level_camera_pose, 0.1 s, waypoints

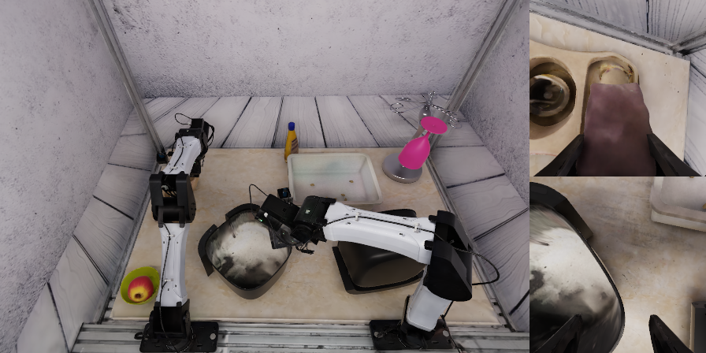R 43 715 403, -10 89 45, 98 0 20, 60. L -323 794 730, -48 83 26, -10 -35 93, 53. Camera 880, -2 76 65, 100 3 0
R511679351490589545598500520060 L419698433452583526490465593053

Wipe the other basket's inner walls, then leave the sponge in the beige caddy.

R506673347469587538583505555060 L418702434449582526485462591013
